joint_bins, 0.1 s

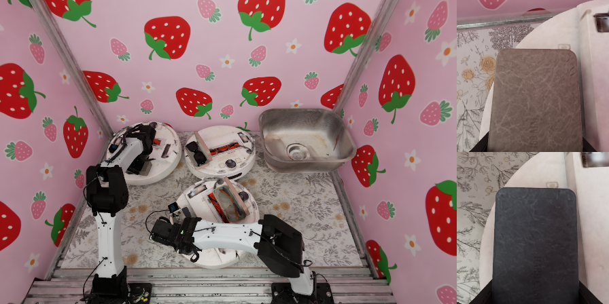R joints 76 113 86 -47 28 42, 185 91 86, 50 12 -86, 45 -88 14, 66. L joints -4 134 116 -63 -35 -82, 488 374 76, 15 56 -81, 98 -17 6, 66. Camera -132 -45 908, 65 -1 -76, -1 -100 1

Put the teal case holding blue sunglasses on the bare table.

126 123 132 120 127 126 146 128 128 128 128 128 128 156
